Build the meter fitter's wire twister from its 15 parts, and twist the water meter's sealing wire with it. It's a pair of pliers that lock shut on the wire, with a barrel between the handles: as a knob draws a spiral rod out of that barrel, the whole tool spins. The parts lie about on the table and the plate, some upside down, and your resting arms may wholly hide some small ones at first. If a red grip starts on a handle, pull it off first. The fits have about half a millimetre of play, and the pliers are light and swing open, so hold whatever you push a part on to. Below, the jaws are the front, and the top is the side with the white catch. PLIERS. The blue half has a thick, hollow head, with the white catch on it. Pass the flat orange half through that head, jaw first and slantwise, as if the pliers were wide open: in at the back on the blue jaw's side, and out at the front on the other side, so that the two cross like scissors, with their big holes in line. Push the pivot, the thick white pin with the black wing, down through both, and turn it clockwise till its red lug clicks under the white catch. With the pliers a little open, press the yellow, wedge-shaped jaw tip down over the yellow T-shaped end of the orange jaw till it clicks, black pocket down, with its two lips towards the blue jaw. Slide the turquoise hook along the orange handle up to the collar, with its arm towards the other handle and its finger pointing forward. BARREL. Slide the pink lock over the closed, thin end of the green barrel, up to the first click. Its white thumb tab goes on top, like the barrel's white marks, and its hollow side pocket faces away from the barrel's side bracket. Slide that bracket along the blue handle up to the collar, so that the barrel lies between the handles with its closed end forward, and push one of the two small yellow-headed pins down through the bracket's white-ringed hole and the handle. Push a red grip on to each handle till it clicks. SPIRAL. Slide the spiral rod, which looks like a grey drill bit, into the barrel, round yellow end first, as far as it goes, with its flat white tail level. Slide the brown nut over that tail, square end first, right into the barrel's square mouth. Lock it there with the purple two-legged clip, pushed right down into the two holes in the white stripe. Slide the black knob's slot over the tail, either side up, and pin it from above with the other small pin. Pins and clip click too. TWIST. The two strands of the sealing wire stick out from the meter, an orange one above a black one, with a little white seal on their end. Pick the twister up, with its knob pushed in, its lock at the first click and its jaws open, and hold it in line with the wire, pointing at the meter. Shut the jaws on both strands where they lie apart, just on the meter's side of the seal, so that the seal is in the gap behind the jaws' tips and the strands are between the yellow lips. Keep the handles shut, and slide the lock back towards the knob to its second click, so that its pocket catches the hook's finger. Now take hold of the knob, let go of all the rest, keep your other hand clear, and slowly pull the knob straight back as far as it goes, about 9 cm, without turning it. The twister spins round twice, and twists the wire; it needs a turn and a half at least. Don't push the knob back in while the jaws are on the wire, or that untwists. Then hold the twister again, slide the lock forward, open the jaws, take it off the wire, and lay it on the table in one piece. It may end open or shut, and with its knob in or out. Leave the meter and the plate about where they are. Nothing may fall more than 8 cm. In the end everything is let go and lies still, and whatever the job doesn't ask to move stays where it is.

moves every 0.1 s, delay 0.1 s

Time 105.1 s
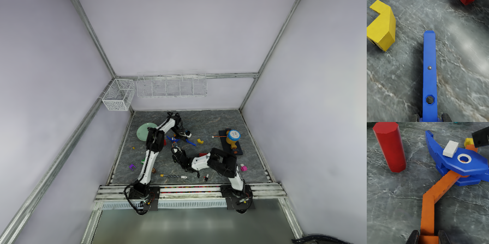C552 R482718348459548577588500547018 L505717369561572466450501413018

R499501498
R499501498
R499501498
R499501498
R499500498
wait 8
R500501499500499499518 L500500500500500501514
R499501499500499499518 L500500500500500501508
R499500499500499499516 L500499500500500501507
R501495504 L500492500
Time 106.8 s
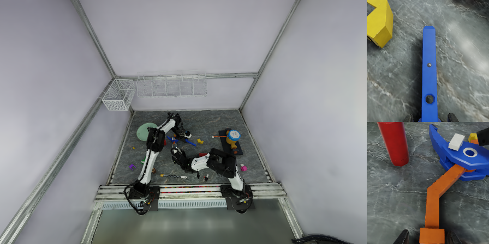C552 R482720346458550576587499549034 L505721369560572464450499414026

R501491507501502503500 L501488501
R501491506501502502500 L501489501
R500491505501501502500 L501489501
R501491503501501502500 L499488500
R502490502501502502500 L498486499500500499500
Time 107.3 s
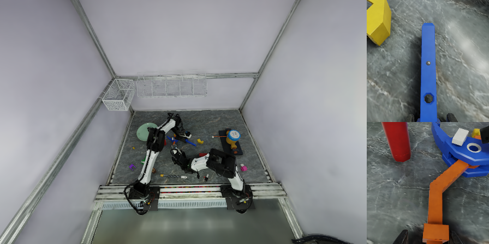C552 R482720346458550576587499549034 L505721369559572464450499414026

R507486494 L491478501
R512482486500502501500 L485469505500500499500
R520477479496502501500 L482465509
R525476475493503500500 L480465511
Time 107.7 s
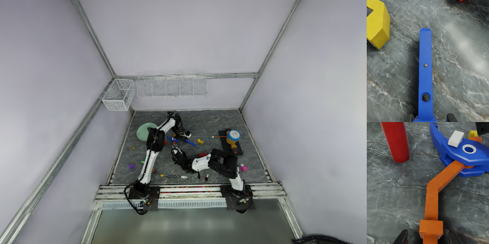C552 R484717344458551575587500549034 L504715370559572464448500414026

R530485478486504500500 L483478506500499499500
R535498483479505499500 L489492501
R540510484474506498500 L494502496497500500500
R544516483472507497500 L496502496
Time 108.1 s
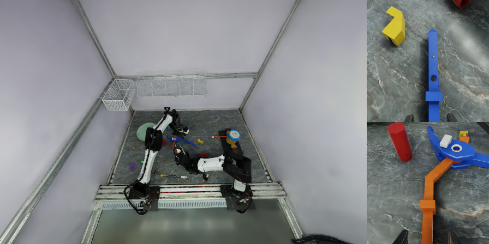C552 R490709338458559569589510545034 L500709372560572466449502414026

R546517481471509497500 L497502497
R545516478471509497500 L497502497
R545515475472510497500 L497502497
R545515473472511496500 L497502498
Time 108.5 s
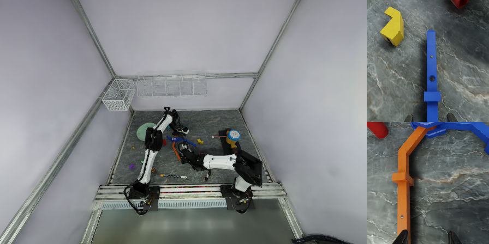C552 R501710335464575555592521533034 L500709372560572466449502414026

R545514471472512496500 L497501499
R545514470472512495500 L498500500
R545513468473513495500
R545512467473514495500
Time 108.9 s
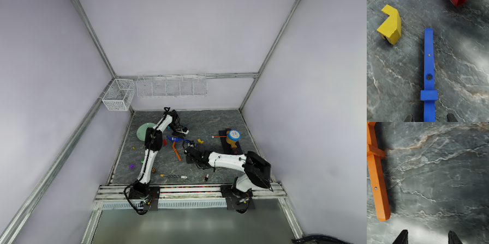C552 R512711329470587539595526515034 L499710372560572465449501414026

R544510465473514494500
R544511464473515494500
R543511462473515493500
R542509461474515493500
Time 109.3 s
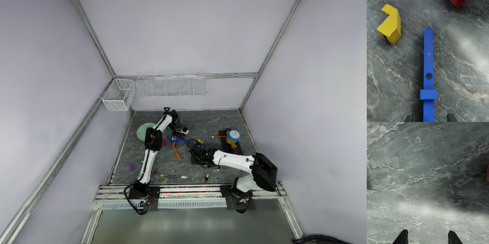C552 R521711322476594523596526495034 L499710372560572465449501414026

R542508460474516492500
R542508459474516491500
R540507459474516491500
R538507460476515491500
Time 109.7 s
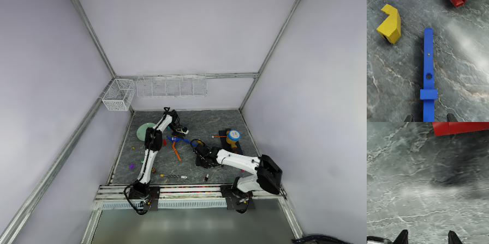C552 R530711314481598506595520476034 L499710372560572465449501414026

R533505465480512492500
R529504468482511492500
R526504472484509493500
R524504474486508493500
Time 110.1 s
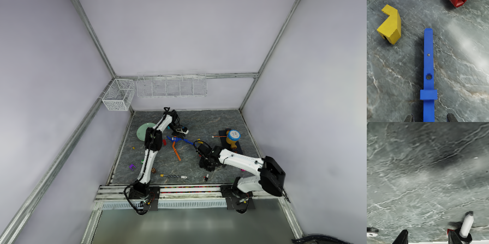C552 R536711308484599493592512462034 L499710372560572465449501414026

R522504476487507493500
R521504478488506493500
R520504480490505494500
R520504480490505494500
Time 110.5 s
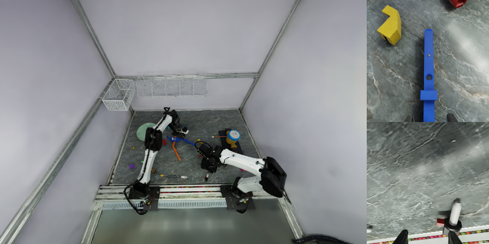C552 R537710306485598489590509457034 L499709372561572465449501414026

R520503480490505494500
R519503482490504494500
R517504484492503494500
R516504485493502495500
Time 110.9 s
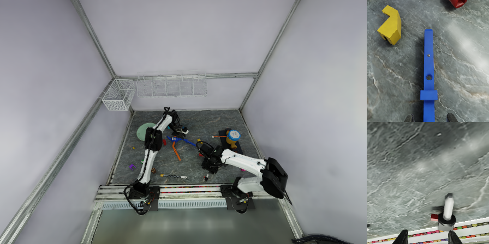C552 R539710304485598486588506453034 L499709372561572465449501414026

R514504485494501495500
R514504486494501495500
R514505486494500495500
R514505487494500495500
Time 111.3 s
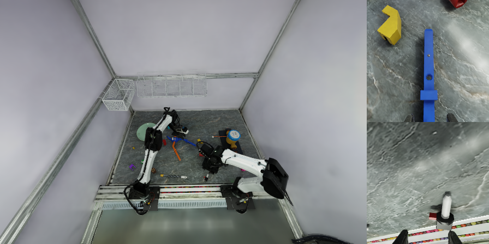C552 R540710303486598485588506452034 L499709372561572465449501414026

R512504488495500495500
R507501493497500497500
R504500496
R502500498
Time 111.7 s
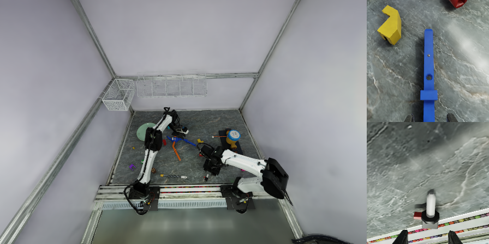C552 R542711301489598481588500452034 L499709372561572465449501414026

hold
hold
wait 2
R497506502500500501500
R495511502501501502500
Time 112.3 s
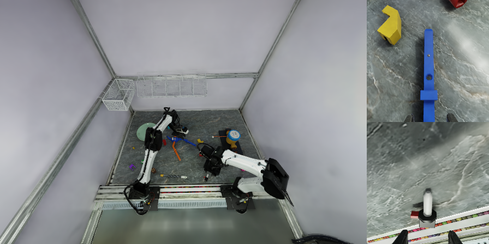C552 R543711300490598481588500452035 L499709372561572465449501414026

R494517502
R493519502
R492518503
R492513504
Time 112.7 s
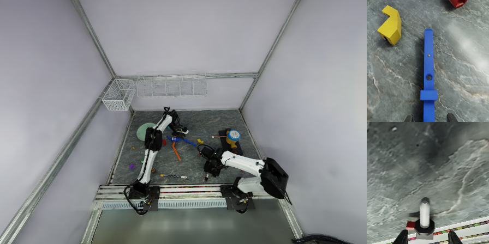C552 R543716300489597481587500451035 L499709372561572465449501414026

R493511503500500502500
R494510502
R496511500
R496511499
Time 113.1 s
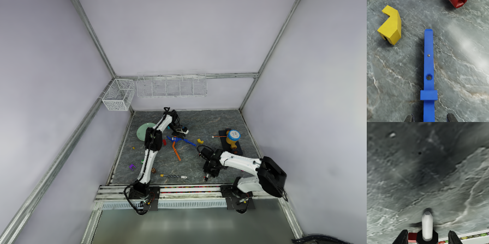C552 R542719300488597480587500450035 L499709372561572465449501414026

R497510499500499500500
R497510499
R497507499
R497505500
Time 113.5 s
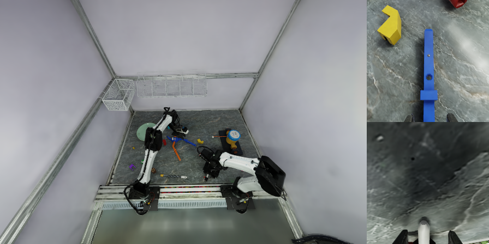C552 R543721299488597480587500451035 L499709372561572465449501414026

R496503501
R496503500
R497503500
R497503500
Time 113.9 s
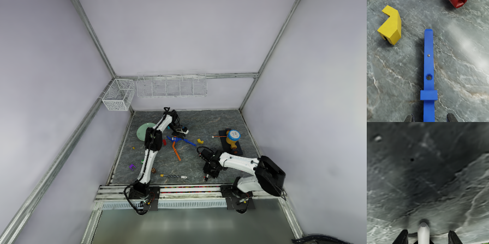C552 R542721299488597480587501451035 L499709372561572465449501414026

R498503501
R498502500
hold
hold
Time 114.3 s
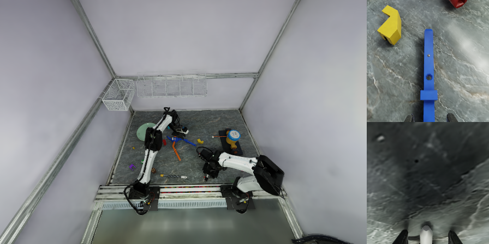C552 R542722299488597480587501451035 L499709372561572465449501414026

hold
hold
hold
R501500500499500499465 L495497496498497505500
R501500500500500499465 L490495492497494509500
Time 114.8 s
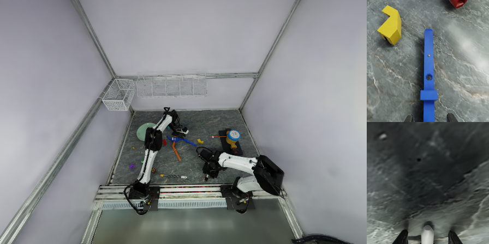C552 R542722299488597480587501451014 L499710372560572465450501414026

R502491498499500499486 L481488482497490515500
R505482496498500498491 L475477478499488520500
R505481496498500498491 L480473487504490516500
R500471502498502501491 L481472488506489516500
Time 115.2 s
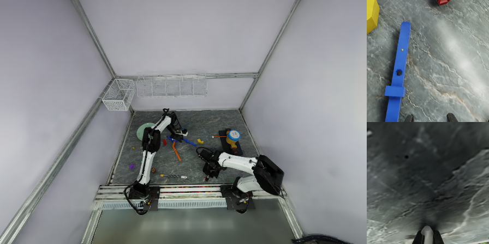C552 R543720298491597478587497451009 L494706364553577464459486410026

R497465507498505503491 L479480482505488518500
R496466508498505504491 L479488481503489517500
R496469515498509506491 L480484481507489517521
R496472519496512508491 L481482479509488517521
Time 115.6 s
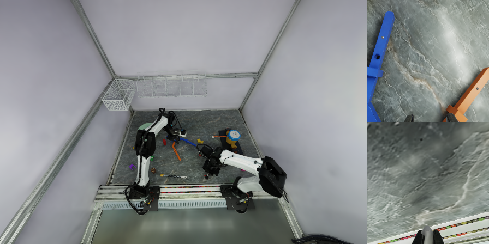C552 R541712301487596477585499447009 L488700356546584470471481406036

R495476520496512508491 L483485480509489516512
R489475525497511510491 L485483482512488515500
R485475529497510511491 L485485482514487515500
R484476530497509510491 L485489483513488514500
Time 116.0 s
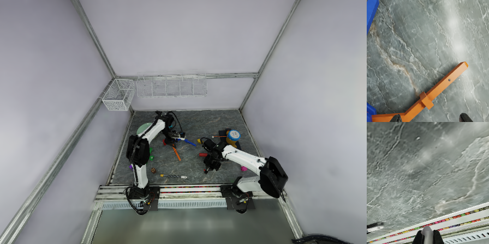C552 R540706308476594477576503435009 L483695346536591478484483403047

R480477532499507511491 L487488486515488512500
R477477531500505512491 L488489490516487510500
R476477533500504512491 L488491489516486510500
R473477535501502513491 L491489491519486508500
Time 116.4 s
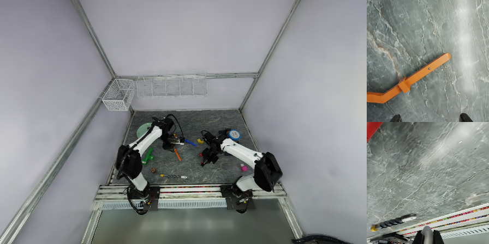C552 R534701318466591478570509429009 L480692337529595490495491401047

R470478536502501513491 L493488494520486506500
R470479533503500513491 L495489497521486504500
R468479534504499513491 L498489502521486502500
R467478535505498513491 L500489504522485500500
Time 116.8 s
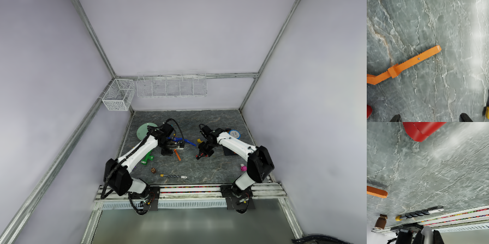C552 R526697328458588478568514428009 L478689329525597506505505400047

R467479536505498513491 L502489507521486499500
R470481532505498512491 L505486508523485495500
R473483529505498511491 L509483509526483491500
R481485521505498509491 L513481509527482487500
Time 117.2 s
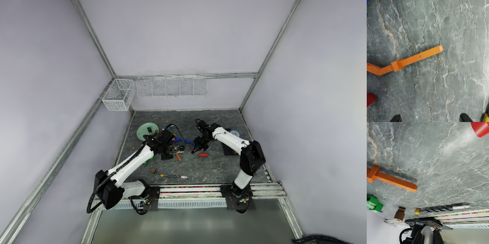C552 R517695337451585479567521429009 L479688325525594523514520403047

R488487514505498507491 L518476512527481484500
R493489508504498505491 L522474517525481480500
R495489508504499505491 L525473519524481478500
R495489508504499505491 L527472518522481475500
